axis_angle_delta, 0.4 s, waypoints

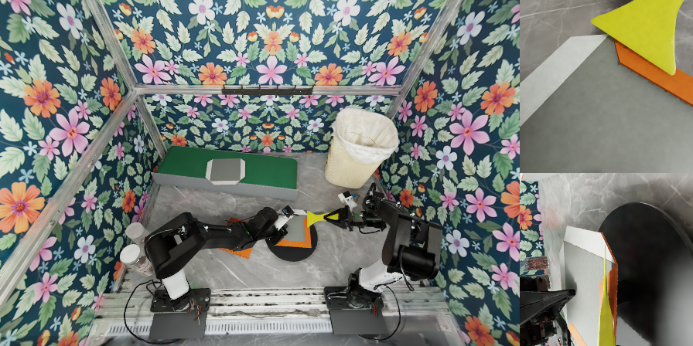R 260 -242 119, 28 84 -47, -3 -48 -88, 7. L 242 -77 89, 41 -69 -59, -86 -51 0, 0. Camera -146 42 898, 64 -2 -77, -2 -100 1

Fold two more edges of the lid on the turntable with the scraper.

right position: 0.1 0.0 0.0; rotation: 0.60 0.80 0.10 0.5; gripper: 0.0
left position: 0.7 -0.9 2.0; rotation: -0.88 -0.48 0.02 4.4
